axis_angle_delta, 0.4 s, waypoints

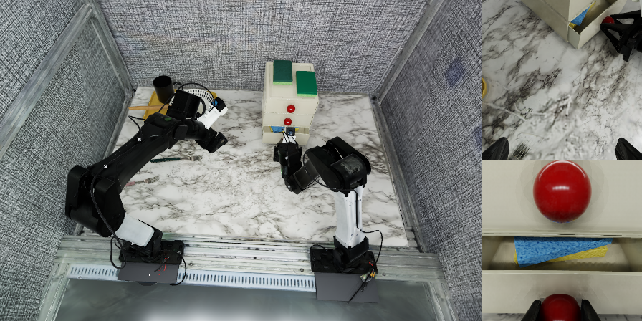R 441 -138 45, 95 -1 -32, 0 -100 1, 31. L 345 118 201, 48 -47 -74, -70 -71 0, 83. Camera -200 6 900, 54 3 -84, 5 -100 0

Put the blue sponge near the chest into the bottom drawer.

right position: 2.8 -0.1 0.0; rotation: 0.02 -0.42 0.91 1.0; gripper: 0.0
left position: -2.3 5.9 2.0; rotation: -0.24 -0.37 0.90 9.2; gripper: 8.4
